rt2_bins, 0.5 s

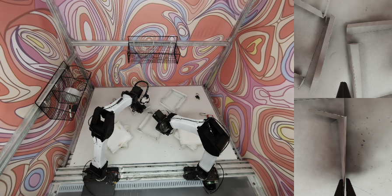R 274 -86 28, 23 3 -97, -52 -84 -15, 5. L 407 64 87, 16 -33 -93, -63 -76 16, 0. Camera -118 37 871, 64 -1 -77, -1 -100 1

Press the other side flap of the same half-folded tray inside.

0 129 130 125 126 128 116 255 122 120 106 128 128 128 255
